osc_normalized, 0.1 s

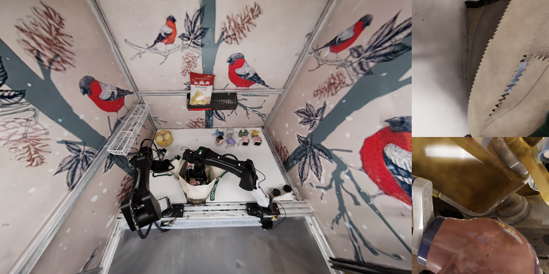R 117 128 164, -41 25 -88, 6 -95 -30, 74. L 221 281 174, 26 -53 -81, -5 -84 54, 10. Camera -120 59 884, 65 -1 -76, -2 -100 0

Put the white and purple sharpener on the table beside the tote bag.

[0.079, -0.022, 0.109, 0.099, -0.052, 0.009, 0.26, 0.000, 0.000, 0.000, 0.000, 0.000, 0.000, 0.89]
